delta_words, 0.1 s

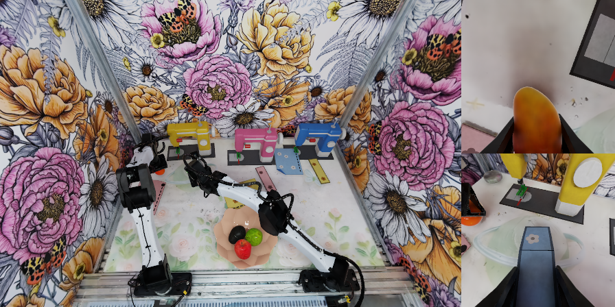R -153 830 581, -31 62 72, 92 0 39, 49. L -366 886 643, -7 95 29, 91 -5 40, 50. Camera 912, 0 76 65, 100 0 0

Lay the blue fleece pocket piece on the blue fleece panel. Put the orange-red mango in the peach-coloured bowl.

R right 2 down 2 away 1 tipaway 0 close 6 L left 1 up 2 tipaway 0 close 5
